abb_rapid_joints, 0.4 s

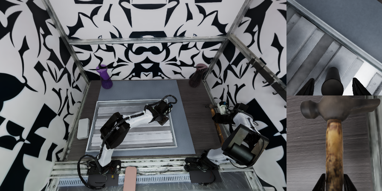R joints -41 84 53 -41 -20 -31, 271 -463 83, 44 5 -90, -9 -99 -10, 25. L joints -53 115 83 -27 -1 1, 296 -85 64, 30 -39 -87, -80 -60 -1, 56. Camera -101 72 880, 60 -2 -80, -3 -100 0
T_ROB_R: MoveAbsJ [-41.1,83.7,52.5,-40.8,-19.9,-30.9], vmax, fine, tool0;
T_ROB_R: g_MoveTo 25.4;
T_ROB_L: MoveAbsJ [-52.6,115.3,82.9,-27.1,-1.3,0.7], vmax, fine, tool0;
T_ROB_L: g_MoveTo 55.6;

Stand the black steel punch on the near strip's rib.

T_ROB_R: g_MoveTo 0.0;
T_ROB_L: MoveAbsJ [-52.6,115.6,83.0,-26.8,-1.3,0.6], vmax, fine, tool0;
T_ROB_L: g_MoveTo 52.2;
